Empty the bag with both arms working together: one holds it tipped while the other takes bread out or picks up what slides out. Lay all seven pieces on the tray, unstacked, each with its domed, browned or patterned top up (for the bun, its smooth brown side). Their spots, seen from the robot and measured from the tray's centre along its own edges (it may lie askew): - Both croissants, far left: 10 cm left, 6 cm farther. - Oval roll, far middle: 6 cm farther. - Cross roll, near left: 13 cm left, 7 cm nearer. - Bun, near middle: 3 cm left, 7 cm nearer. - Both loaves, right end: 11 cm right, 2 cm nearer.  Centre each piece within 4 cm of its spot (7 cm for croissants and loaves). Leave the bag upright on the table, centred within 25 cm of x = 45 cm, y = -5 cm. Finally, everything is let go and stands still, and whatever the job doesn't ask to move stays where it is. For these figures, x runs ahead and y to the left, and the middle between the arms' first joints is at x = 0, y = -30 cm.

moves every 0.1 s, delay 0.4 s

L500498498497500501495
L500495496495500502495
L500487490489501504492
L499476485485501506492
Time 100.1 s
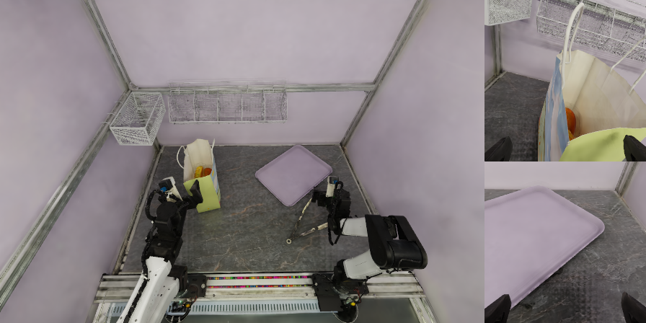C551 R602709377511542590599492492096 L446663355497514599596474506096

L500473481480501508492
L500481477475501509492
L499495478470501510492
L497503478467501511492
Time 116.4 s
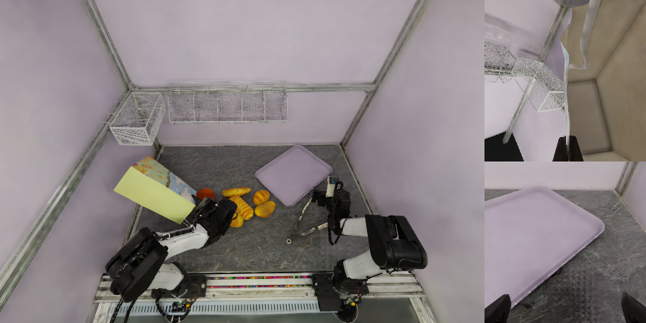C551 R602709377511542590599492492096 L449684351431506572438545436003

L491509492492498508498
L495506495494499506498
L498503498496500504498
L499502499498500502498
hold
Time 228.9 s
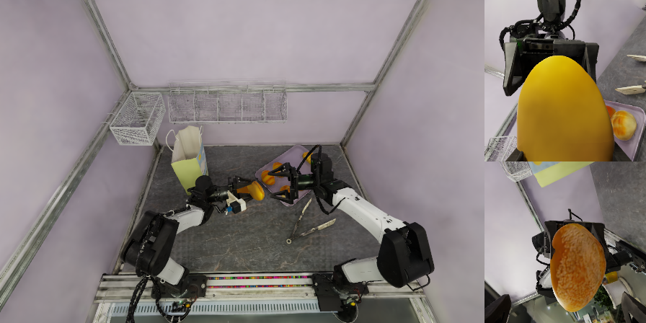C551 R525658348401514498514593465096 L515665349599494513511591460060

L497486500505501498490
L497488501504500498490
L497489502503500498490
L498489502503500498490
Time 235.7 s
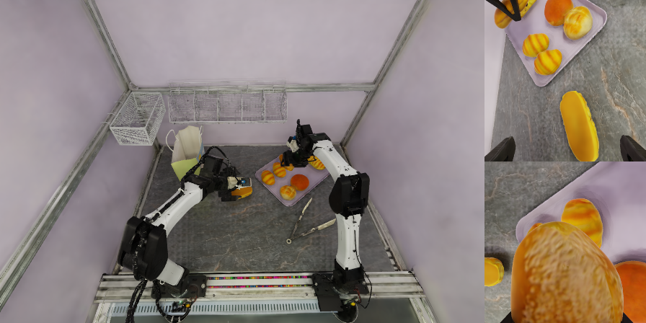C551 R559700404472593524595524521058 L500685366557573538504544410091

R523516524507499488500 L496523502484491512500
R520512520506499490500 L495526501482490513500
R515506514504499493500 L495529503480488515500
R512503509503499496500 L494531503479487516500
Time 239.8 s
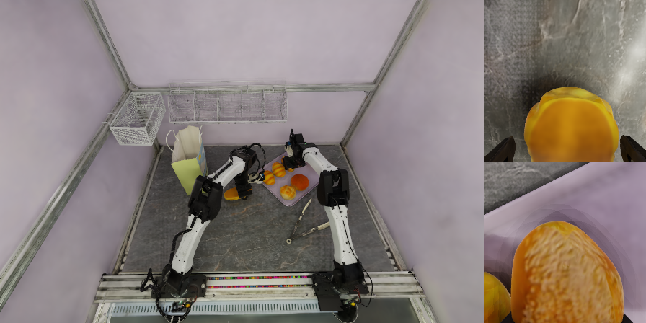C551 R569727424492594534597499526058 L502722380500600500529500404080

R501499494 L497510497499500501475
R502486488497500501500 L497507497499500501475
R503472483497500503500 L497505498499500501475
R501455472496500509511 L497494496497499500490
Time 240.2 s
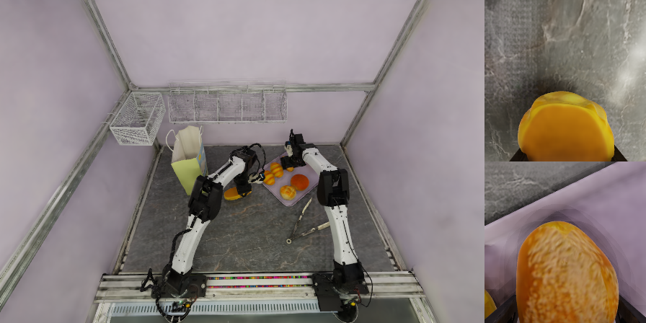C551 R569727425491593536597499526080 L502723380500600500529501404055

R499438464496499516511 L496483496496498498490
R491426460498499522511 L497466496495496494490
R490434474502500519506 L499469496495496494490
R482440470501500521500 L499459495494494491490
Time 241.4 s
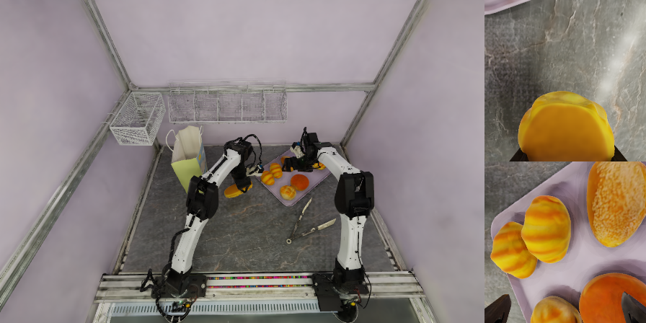C551 R562705400459588524590535525096 L503711378514599490537485408055

R479454470501500523500 L508460487494491481490
R478453469501499524500 L508461487493491481490
R477452468501499525500 L510461488493490480490
R478454469501499523500 L511462491495491481490
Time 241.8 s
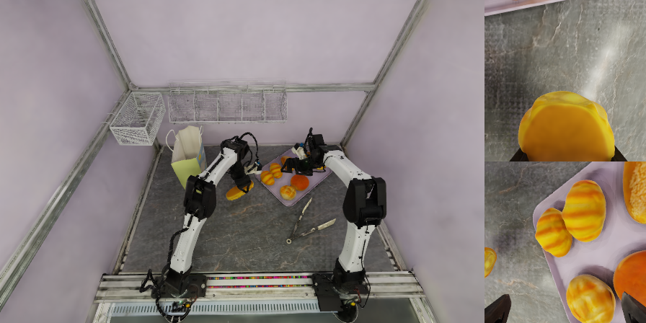C551 R557697390445580522583551523096 L505706376527595484542473413055

R478454468501499524500 L511461491495491480490
R476453467501498525500 L512459492495490479490
R478457468501498523500 L511460493496491480490
R477456467501498524500 L512459493496491479490
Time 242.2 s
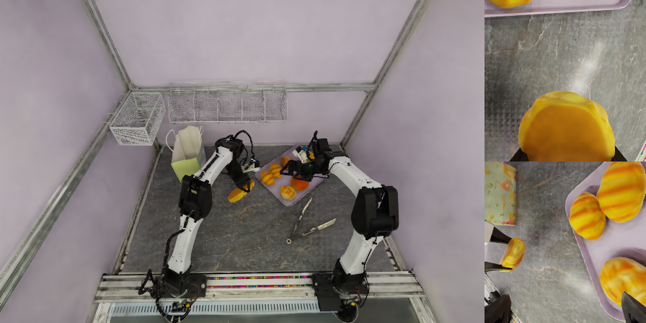C551 R551689379431569521572566520096 L507702372540589479546460421055

R475455465501497525500 L512459493496490478490
R476457467502497523500 L511461493496491479490
R476456466502497524500 L512459494496491478490
R476455465502497525500 L512458495496490477490
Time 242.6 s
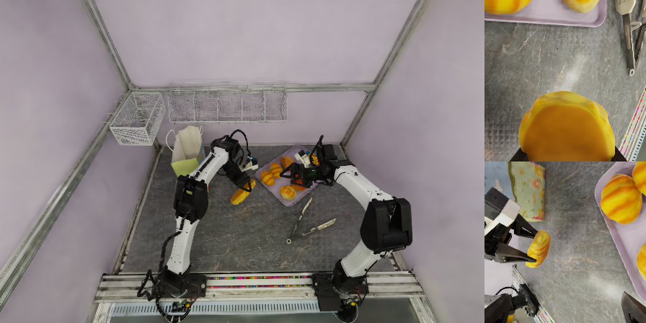C551 R547682370420557521560578517096 L509697370553581477547449428055

R479459468502496523500 L512460495497491479490
R479456468502496524500 L511457494497491478490
R479455467503496524500 L512455495497490476490
R482460471503496521500 L510458496498492478490
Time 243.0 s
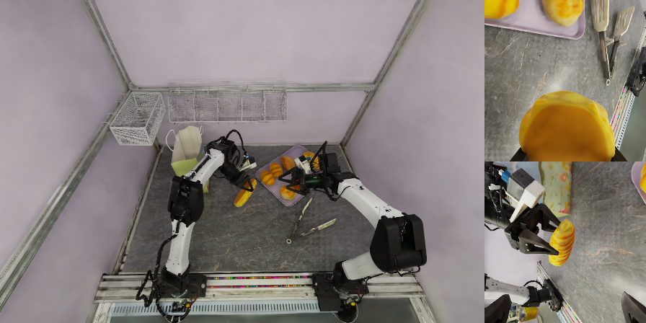C551 R541676359411541520544589514096 L511693367566571476546437438055

R486461477504496518500 L511456496497491477490
R489463484505497515500 L512454497496490475490
R492470487505497511500 L512453493494488473490
R495474489505497508500 L512449494495488471490
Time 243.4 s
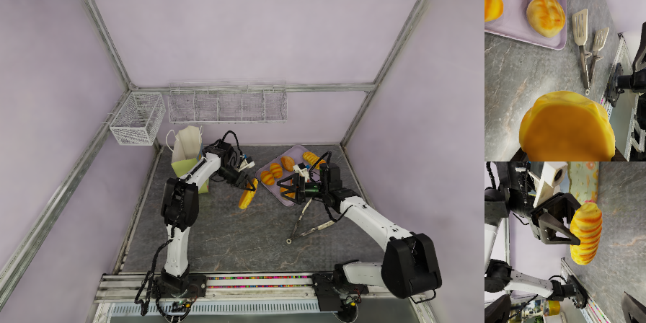C551 R535671349405525519527596510096 L513688363577560478543426448055

R498477493506498506500 L513446496496488470490
R499482493506498504500 L513444498498488469490
R499484493505498503500 L513443498498489470490
R498484494505497503500 L513442498499490470490
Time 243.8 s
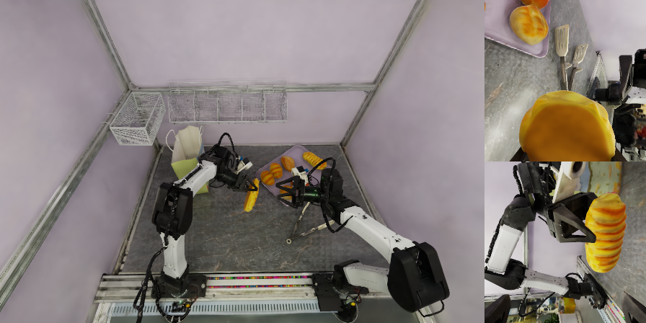C551 R533666346403515518517598510096 L515684360588545484537415463055

R498487494505497502500 L513440497501490470490
R499491496504498502500 L513440493502492471490
R499493498503499501500 L510442492504493475490
R499494498 L506443493506493477490
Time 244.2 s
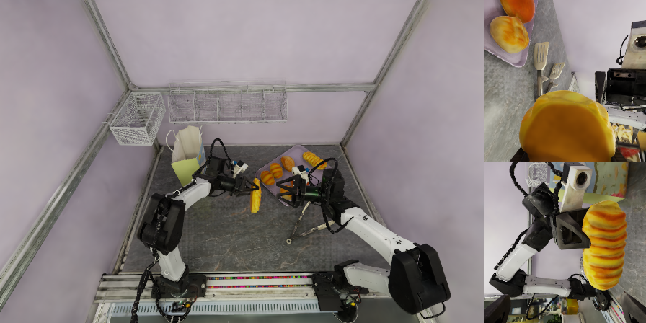C551 R532663346402512518515598512096 L518679359597523497522404481055

R499495498 L503445495508493480490
R500497499 L501449496508493482490
R500498500 L501454495508493483490
L501458494508493485490
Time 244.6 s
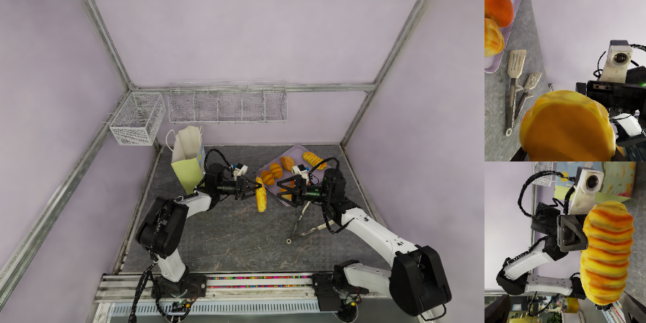C551 R532662345402511518514598514096 L521675357600508503508401491055

L500461494508494486490
L498465496509495489490
L497468497510496491490
L496472497510497493490
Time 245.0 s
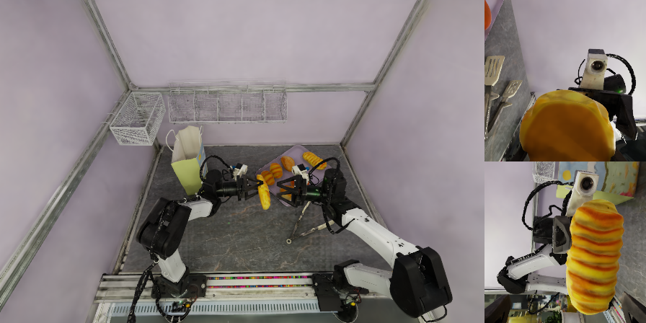C551 R532661345402511517513598515096 L522669356600497509498400494055

L496474496510498494490
L497475495510499494490
L497475495511499495490
L497477495510499495490
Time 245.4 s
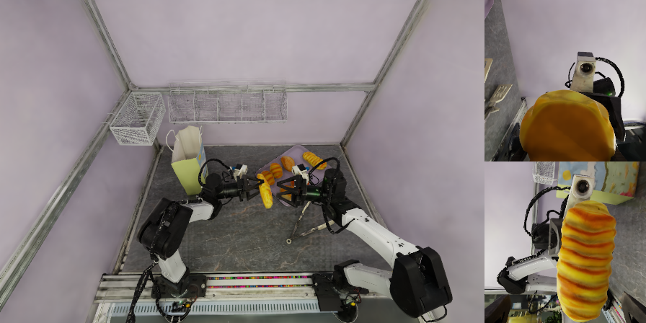C551 R532661345402511517513598515096 L523667356599493513493400495055

L498482496508500496490
L499491498505500498490
hold
hold
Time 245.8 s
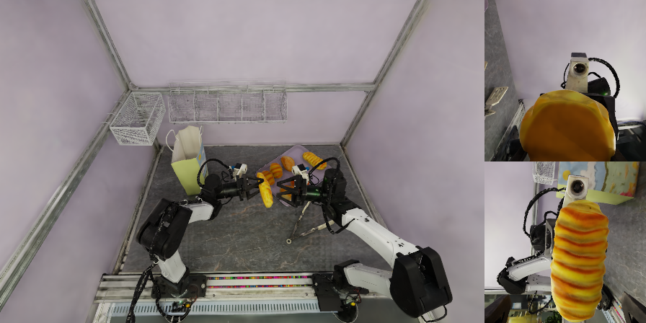C551 R532661345402511517513598515096 L522663355599489513490401490055

L500502501
L500502501
L500502501
L500502501
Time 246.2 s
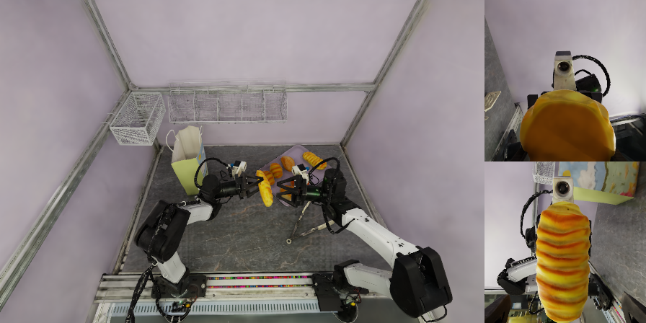C551 R532661345402511517513598515096 L522660355598486512488402485055

hold
hold
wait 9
R493502500 L501500500500500500506
R486503500
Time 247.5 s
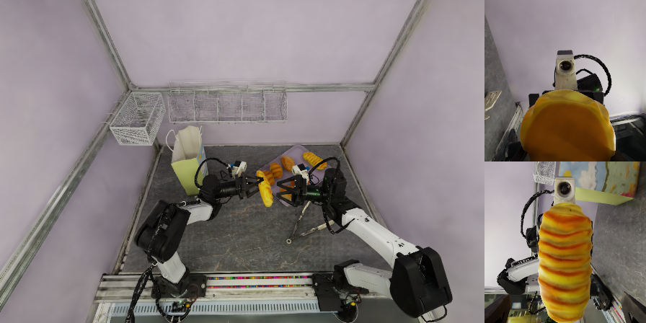C551 R532661345402511517513598515096 L522660354598487512489402486055

R473505499
R464509500
R463509502
R467507504499504500500
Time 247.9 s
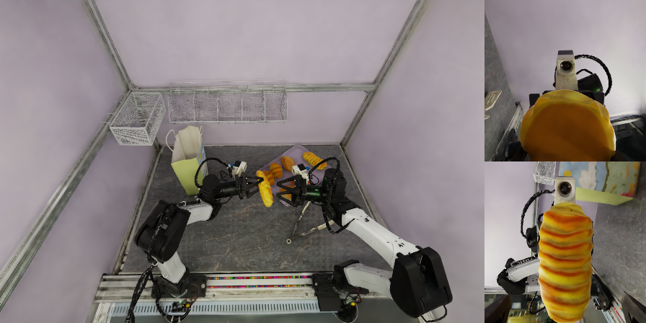C551 R529661344402510516513598517096 L522660354598487512489402486055

R477503506499505501500
R484500507500505501500
R492499507500504501495
R496499507499504501495
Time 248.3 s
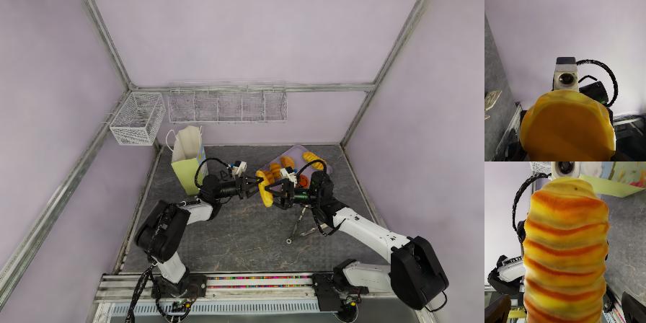C551 R519664341402512513514598516096 L522660354598487512489402486055

R498500505499503501492
R498501504498502501492
R497502503498501501492
R497502502498501500492
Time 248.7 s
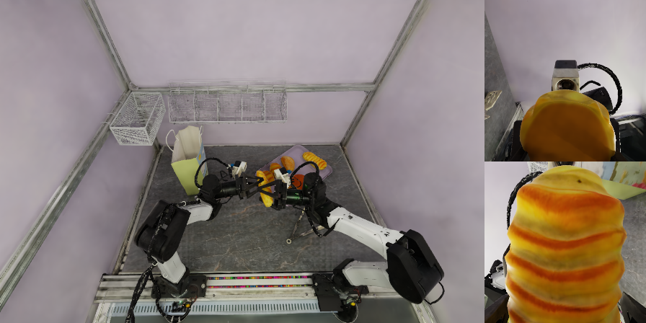C551 R515664342402512516514597517092 L522660354598487512489402486055

R498502501498501500492
R499500501499501500492
R500500501499500500492
R500500500500500500492
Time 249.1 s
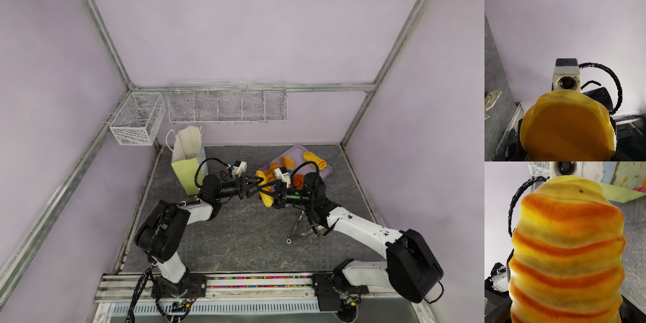C551 R515664343402511517514598517080 L522660355598487512489402486055

R499500500500500500492
R499501500500500500492
R500501500500500500492 L500499501500500500519
R500502499499500500492 L499499500500500500519
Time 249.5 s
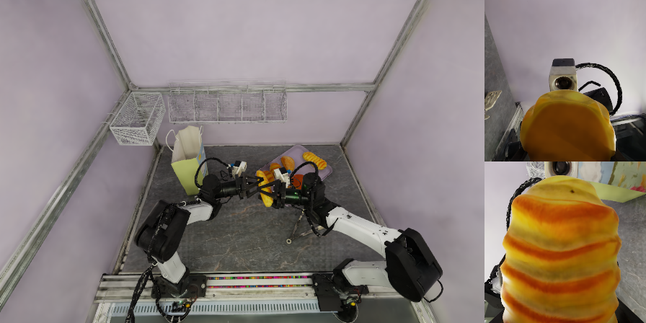C551 R515664343402511517514598516068 L522660355598487512489402486055

R505502500500501498492 L499500500500500500535
R509501501502502497492 L499501500500500500524
R522501505505505493492 L492502499500499502513
R533499509510508489492 L486503498501498504500
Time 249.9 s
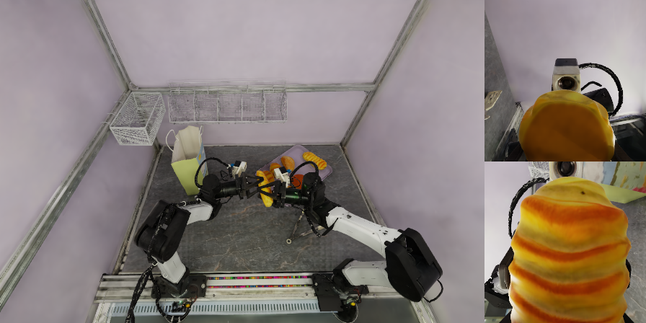C551 R514664343402511517514598516057 L522660355598487512489402486073

R541500517513510485495 L477505495502497508500
R541504522514510483495 L467505491504496512500
R531510518510507484506 L471506490504498512500
R530517518509506483500 L475510488503498515500
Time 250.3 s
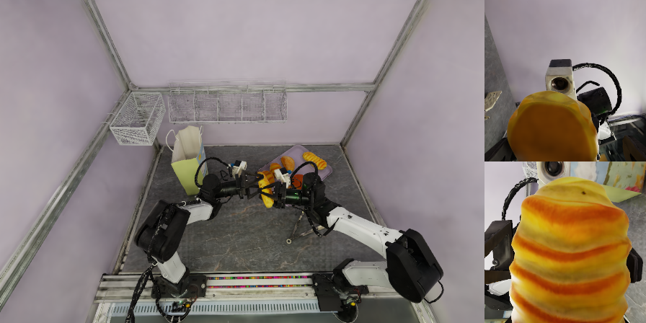C551 R518666345403516521519597516053 L522660355598488513490402486096

R531518519509505482500 L477518487502498518500
R528514518509505484500 L480518488500498517500
R530516521508504482500 L478515488501497518500
R531520521507503480500 L478515488502497519500
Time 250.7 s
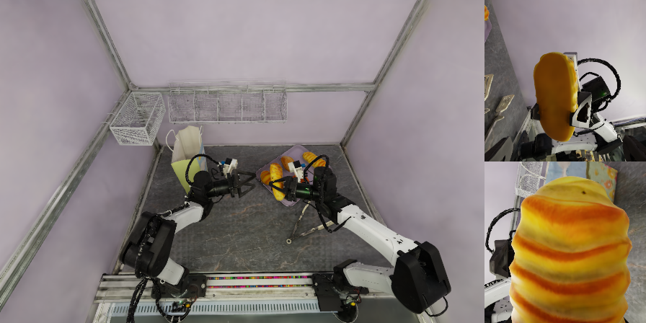C551 R529666352409526533534591524053 L513658355598496519500402478096

R529519519506503482500 L479512490502497517500
R530520519506502481500 L477511490503496518500
R531521519505501480500 L476512490503496519500
R529518518505501482500 L478512490502496517500
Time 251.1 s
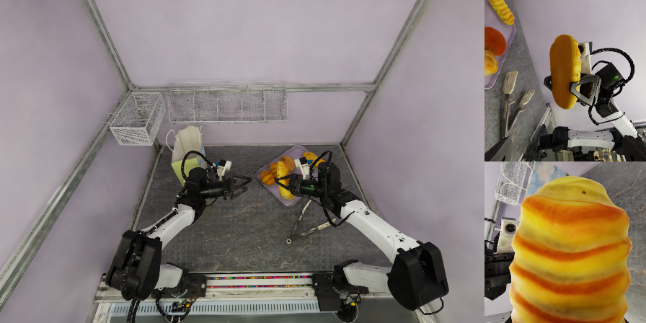C551 R538670360416536541549582529053 L507661352597511523517405476096

R531519519504500481500 L477511489503496518500
R532521518504499480500 L476511488503495519500
R529519517503499482500 L477509489503496517500
R531521517502498481500 L476508489504495517500
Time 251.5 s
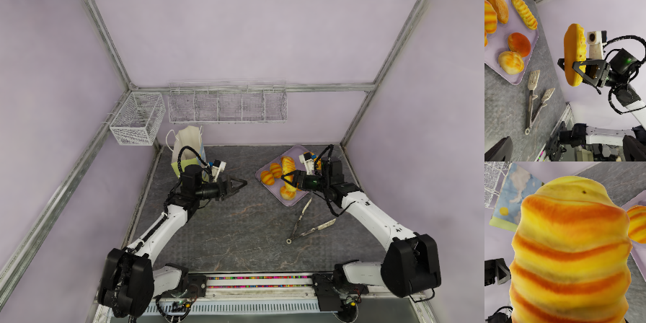C551 R547675369425547547564570531053 L500662351592526529534410472096

R532522517501497479500 L474510489504495518500
R529519516500497481500 L477509489503495517500
R531521515499496481500 L476508490504495517500
R533524515498495480500 L475507489504495518500
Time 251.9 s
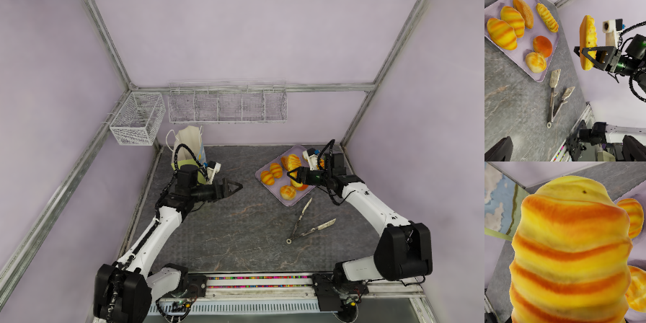C551 R555680376435557549575557533053 L494664349585539535550419470096

R531523514498495482500 L476507490504495517500
R532524514496494481500 L475507490504495517500
R532525513495493481500 L474507491504495517500
R531523513495493482500 L476507491504495516500
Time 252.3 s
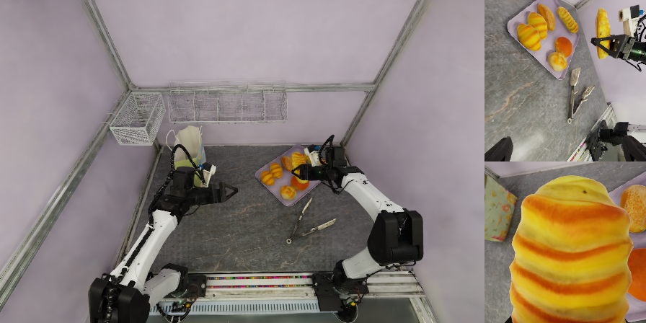C551 R564685384445567549584542535053 L488666347575551542564430469096

R533526512494492482500 L475506491505495517500
R534527511492491482500 L474506491505494518500
R531525509492491483500 L476506491504495517500
R532526509491490484500 L476507491504495517500
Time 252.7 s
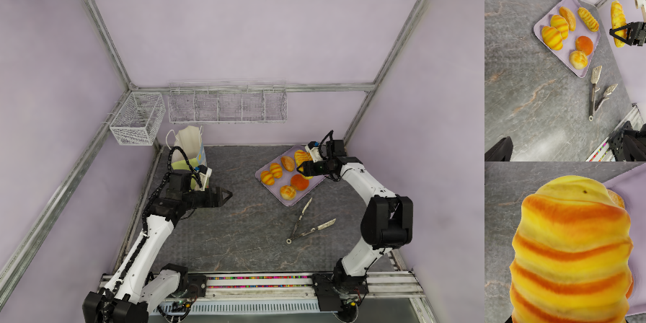C551 R573691392456577547588526539053 L482668345564560548576443470096

R533528507489489484500 L475508491505494518500
R531526507489490486500 L476507491505495516500
R530527504487490487500 L477509491504495516500
R527526499487490488500 L477514491502495516500
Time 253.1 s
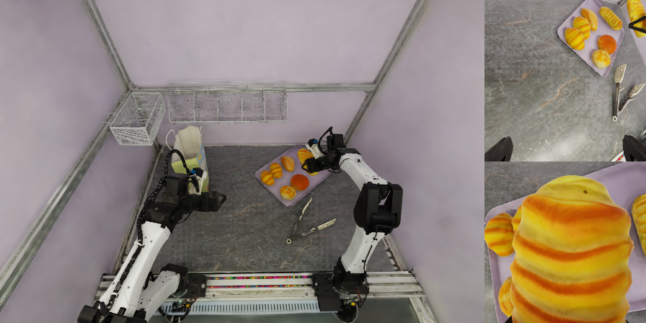C551 R583697400467584542589513545053 L475670344550567555586458472096

R523523497487491490500 L479517491500495515500
R520521492488492492500 L482517491500496513500
R516518489488494494500 L483516491500496512500
R513515487489495496500 L484515491500496512500
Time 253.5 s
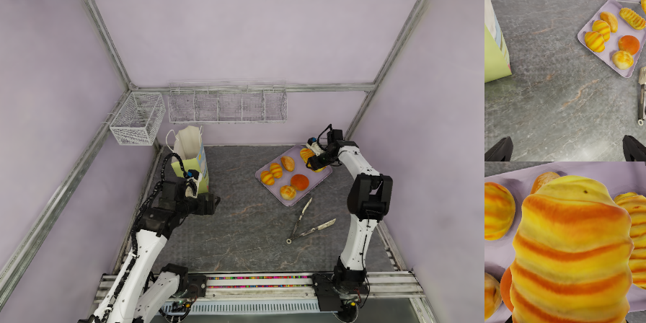C551 R591703409476590536586502552053 L468669342537569563593474474096

R511512487490496497500 L485514491500497511500
R510512487491497498500 L486514492500497510500
R509512487491497498500 L487514492499497509500
R507511486492498499500 L491513493498498506500
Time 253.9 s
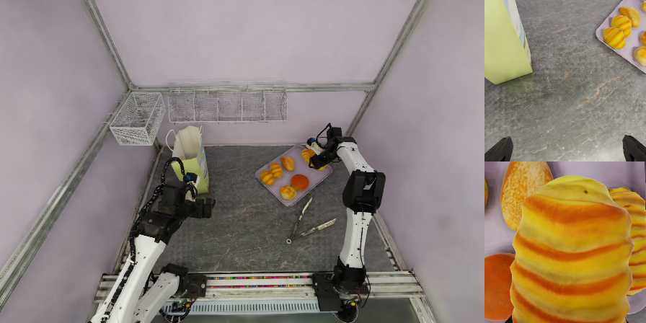C551 R596707411482594530582498557053 L463671341525571566597488477096

R506510486492499500500 L491512494499498506500
R504508485492499501500 L491513493499498506500
R504508486493500501500 L491513493499498506500
R504508486493500501500 L494511494499498504500
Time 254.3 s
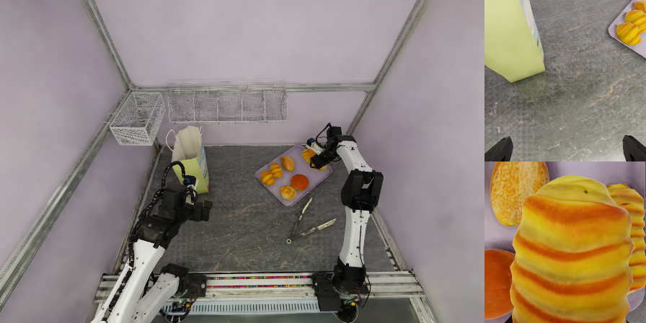C551 R598708412484595528581496559053 L460672340518571568598495479096

R504508486493500501500 L496510495498499503500
R503508487494500501500 L498509496
R501507490495500501500 L498510496497500501500
R499506493497500501500 L499510496497500501500
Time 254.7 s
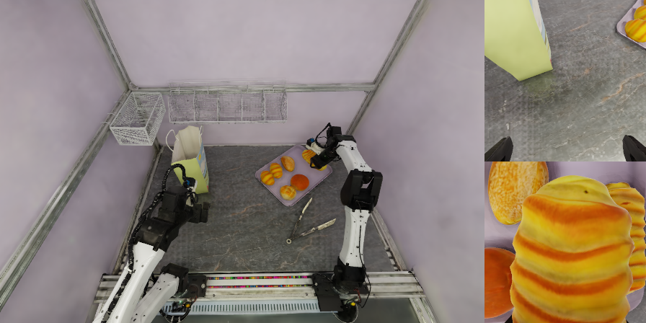C551 R598708412484595527580497559053 L458672339514570570598500481096

R498505495 L499509496
R498504497 L499506497
L500502498
hold
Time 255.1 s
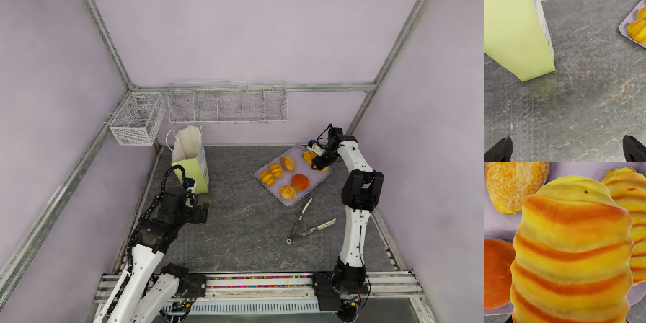C551 R599709409484596523581499559053 L458674339513571570598501481096

hold
hold
hold
R499499501
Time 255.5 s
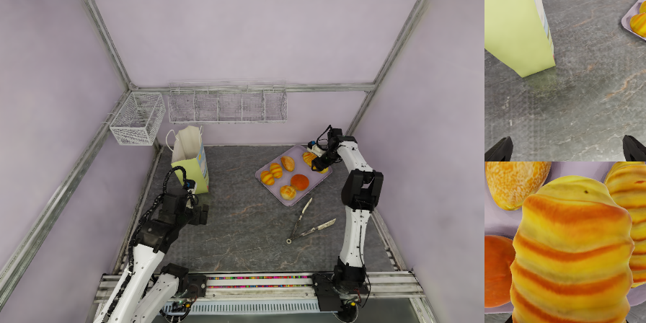C551 R599710408483596522581501559053 L458675338513571569598501481096

R499499501
R496504506
R494509510
R490522515
R489533519
R490526518
R491525514
R494523511
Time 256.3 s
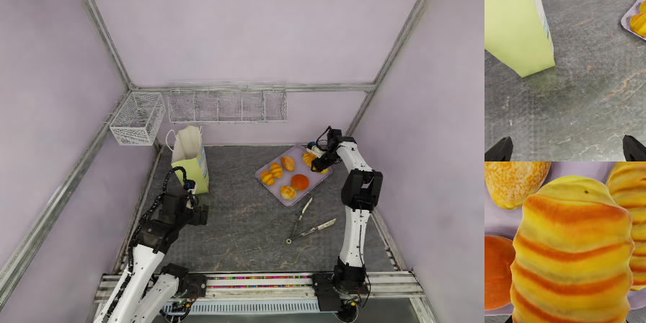C551 R599715409483596521580501559053 L458675338513571569598501481096

R497521508
R497519506
R497513505501501500514
R497507505
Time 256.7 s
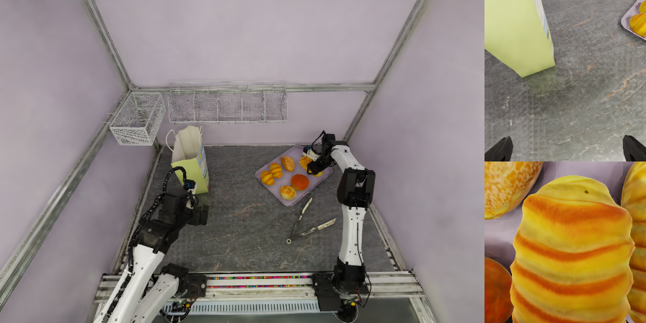C551 R597723412483596521580501560053 L458675338513571569598501481096

R497503504501501500518
R497502503500501500510
R498500501500501500505
R498497500
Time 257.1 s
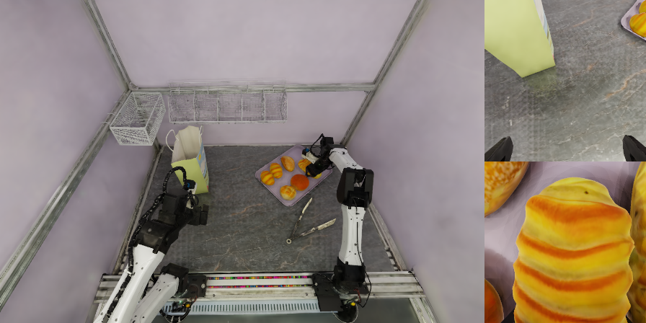C551 R597727412483596522580501560066 L458675338513571569598501481096

R502481496502502501500
R505465491504503502500
R510447483508505504516
R513428477514508506516
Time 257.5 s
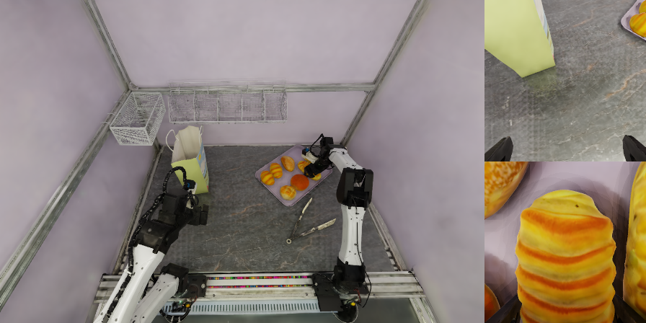C551 R597727412483596522580501560075 L458675338513571569598501481096

R520418474519510508514
R523417474523512508506
R523425473524512509500
R521434470524512509500
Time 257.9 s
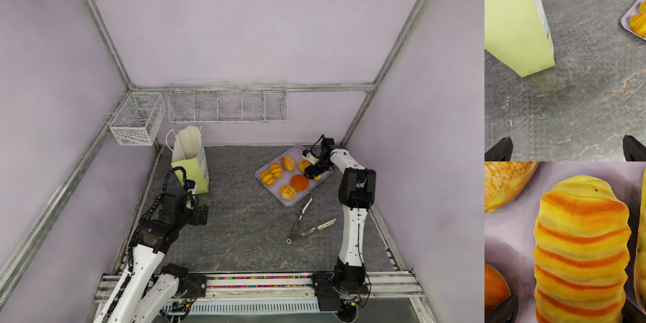C551 R597722406481596522581503558091 L458675338513571569598501481096

R520439470524511509500
R521440470524511509500
R517448480521509507500
R512457487518506505500
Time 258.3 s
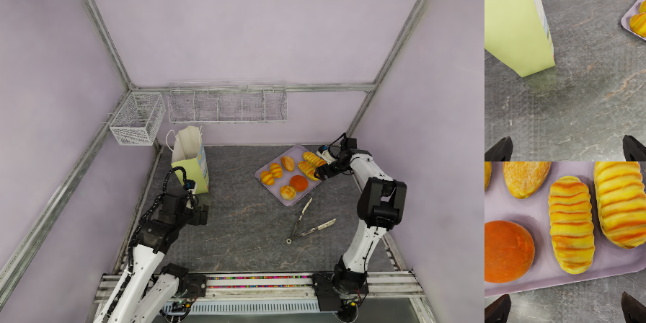C551 R604702393477588541588501547096 L458675338513571569598501481096

R505471497512503503500
R502482501508501502500
R501485503506501501500
R502486503506501500500
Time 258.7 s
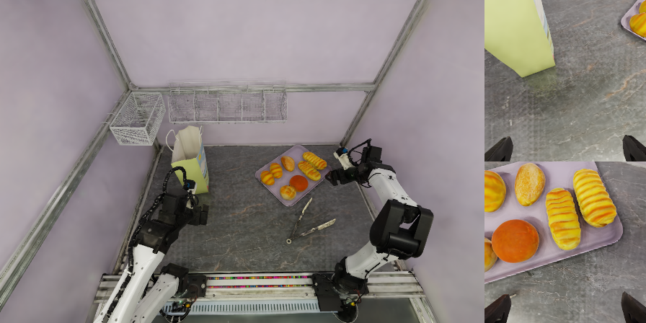C551 R610688384476577559593500537096 L458675338513571569598501481096

R503487502505501500500
R503487502505501500500
R503487501505501499500
R502489501504501499500
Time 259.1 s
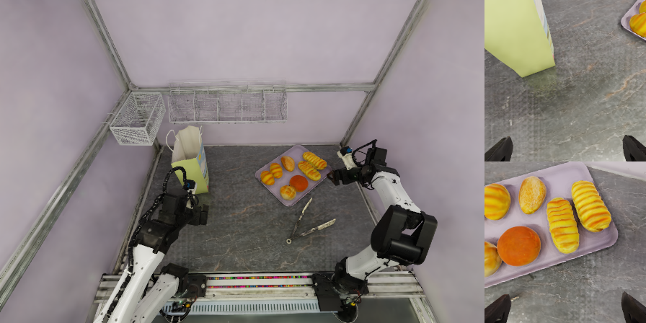C551 R610688384475576560593501537096 L458675338513571569598501481096

R501493501
hold
R500502500
R500502500
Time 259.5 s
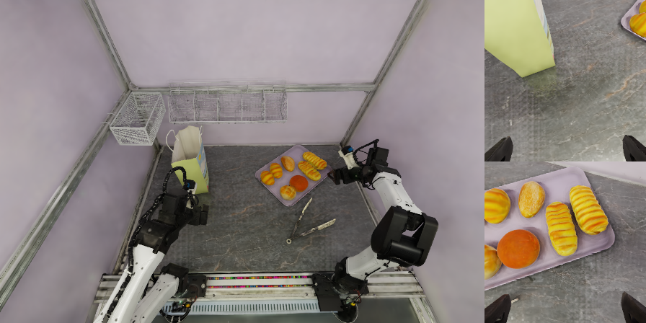C551 R610685384476573563593499536096 L458675338513571569598501481096

R500502500
R500502500
R500502500
R500502500
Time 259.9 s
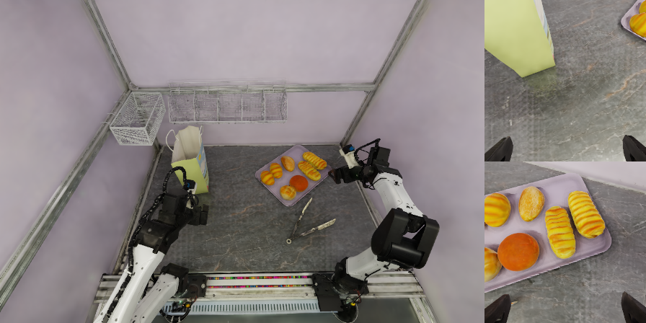C551 R610684384476573564593499536096 L458675338513571569598501481096

R500502500
R500502500
hold
hold
